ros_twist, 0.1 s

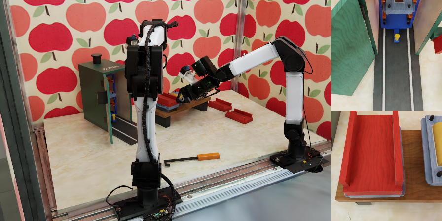R 406 -42 150, 74 28 -61, 35 -94 0, 84. L 377 192 295, 66 24 -71, 34 -94 -1, 79. Camera -699 577 632, 83 -40 -40, -43 -90 0

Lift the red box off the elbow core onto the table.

right_twist: {linear: {x: 0.034, y: 0.039, z: -0.001}, angular: {x: 0.01, y: -0.05, z: 0.01}}
right_gripper: {position: 0.085}
left_twist: {linear: {x: 0.000, y: 0.000, z: 0.000}, angular: {x: 0.00, y: 0.00, z: 0.00}}
left_gripper: {position: 0.079}
